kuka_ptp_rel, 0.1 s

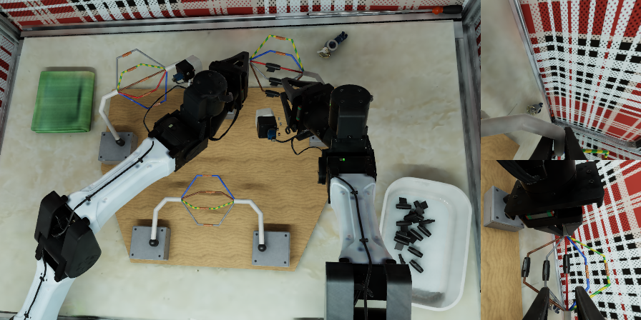R joints -2 97 56 16 -37 -80, 470 -221 181, 74 57 -35, 52 -16 84, 25. L joints -43 145 123 1 -18 -99, 555 -134 154, 86 -37 -35, 33 -11 94, 10. Camera 123 -238 942, 26 14 -95, 0 -99 -14

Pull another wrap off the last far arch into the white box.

R: PTP_REL {A1 0.10, A2 0.70, A3 0.47, A4 0.14, A5 -0.01, A6 0.06}
R: GRIP(25.3)
L: GRIP(0.0)
